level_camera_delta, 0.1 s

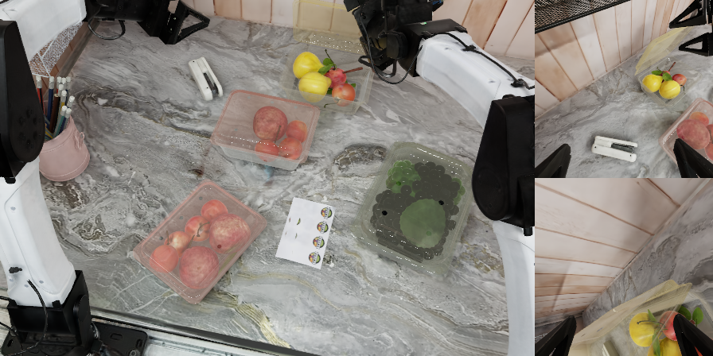R 182 574 707, -15 55 82, 47 77 -43, 93. L -133 509 669, 69 51 52, 60 -1 -80, 91. Camera 720, 0 84 54, 100 -1 0

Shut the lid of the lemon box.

R508504475491471457499 L500501500500500500501
